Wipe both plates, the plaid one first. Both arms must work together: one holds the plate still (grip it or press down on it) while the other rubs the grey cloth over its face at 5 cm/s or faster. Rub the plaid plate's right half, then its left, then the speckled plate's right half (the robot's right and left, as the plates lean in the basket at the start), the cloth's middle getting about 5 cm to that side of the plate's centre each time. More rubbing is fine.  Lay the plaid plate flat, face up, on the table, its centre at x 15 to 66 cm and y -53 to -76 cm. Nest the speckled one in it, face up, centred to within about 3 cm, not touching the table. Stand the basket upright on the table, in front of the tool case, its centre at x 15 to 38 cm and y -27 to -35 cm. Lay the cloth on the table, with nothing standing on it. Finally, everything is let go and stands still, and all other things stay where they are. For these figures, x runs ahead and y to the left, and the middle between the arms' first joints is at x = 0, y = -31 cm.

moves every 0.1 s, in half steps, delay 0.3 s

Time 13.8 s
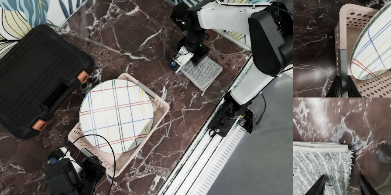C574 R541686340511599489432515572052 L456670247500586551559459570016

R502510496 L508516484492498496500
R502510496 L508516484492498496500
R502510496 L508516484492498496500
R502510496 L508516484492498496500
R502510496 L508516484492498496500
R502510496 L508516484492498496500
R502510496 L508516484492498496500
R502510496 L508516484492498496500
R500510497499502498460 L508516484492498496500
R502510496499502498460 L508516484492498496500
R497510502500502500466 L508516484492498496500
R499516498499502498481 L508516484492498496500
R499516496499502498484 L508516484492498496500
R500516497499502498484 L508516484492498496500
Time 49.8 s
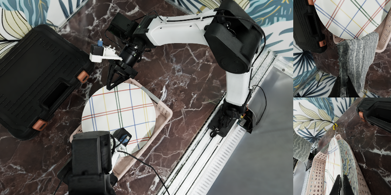C574 R466656302444532424455566561004 L459629245464591521570542442010

L507470489509498495491
L505478494508500497491
L503490498
hold
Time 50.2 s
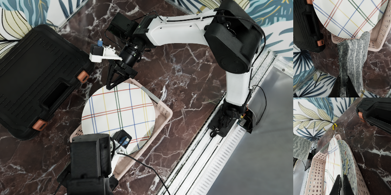C574 R466656302444533424455565561004 L460627243465591522572541443010

L501504502
L500504503
L500504503
L500504503
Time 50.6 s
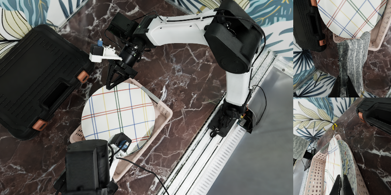C574 R466656302443532424454564562004 L460624242466591524572541445010

L500504503
L500504503
L500504503
L500504503
